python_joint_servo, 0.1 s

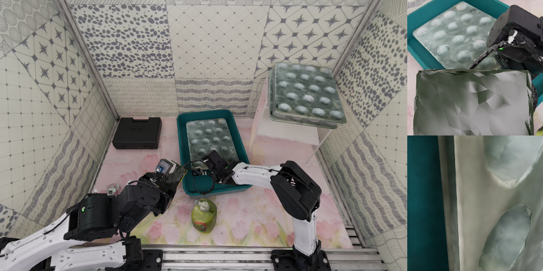R joints 47 115 72 -13 26 -59, 378 -7 50, 65 7 -76, 75 11 65, 18. L joints -71 42 64 -59 -39 -14, 166 159 323, 78 -39 -48, -52 -84 -16, 51. Camera -119 55 884, 64 0 -77, 0 -100 0
right.servo_j([0.826, 2.004, 1.255, -0.226, 0.445, -1.031])
right.gripper.move(0.018)
left.servo_j([-1.237, 0.730, 1.115, -1.024, -0.678, -0.236])
left.gripper.move(0.051)

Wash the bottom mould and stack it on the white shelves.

right.servo_j([0.852, 1.883, 1.212, -0.225, 0.500, -1.053])
right.gripper.move(0.000)
left.gripper.move(0.047)
